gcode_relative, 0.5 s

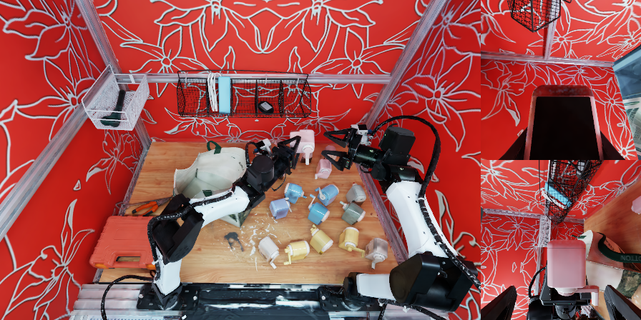R 367 -210 379, 56 81 -14, 5 -21 -98, 87. L 389 -125 354, 70 -68 20, -6 23 97, 55. Camera -135 67 880, 65 0 -76, 0 -100 0

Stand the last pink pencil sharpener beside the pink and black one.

T1 G91 G1 X30.2 Y45.0 Z-11.1 A0.1 B0.1 C-0.1 S88.2
T2 G91 G1 X0.0 Y0.0 Z0.0 A0.0 B0.0 C0.0 S14.7
